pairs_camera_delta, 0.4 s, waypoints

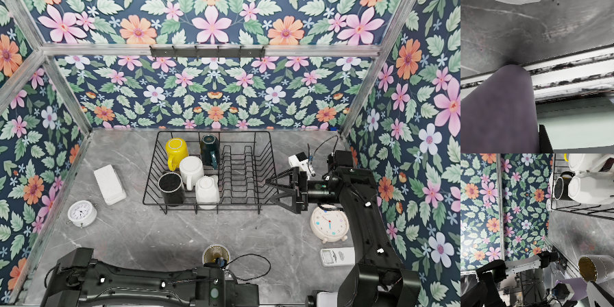R 112 99 716, -96 2 28, 24 57 78, 94. L -56 409 695, -8 63 77, 97 24 -10, 5. Camera 900, 1 -63 -78

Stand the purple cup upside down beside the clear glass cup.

R: position x=-4 y=-20 z=+10 rotation rx=+2.0 ry=+2.3 rz=+1.8 grip=+1 | L: position x=-7 y=-12 z=-12 rotation rx=+0.3 ry=-0.6 rz=+0.4 grip=-5
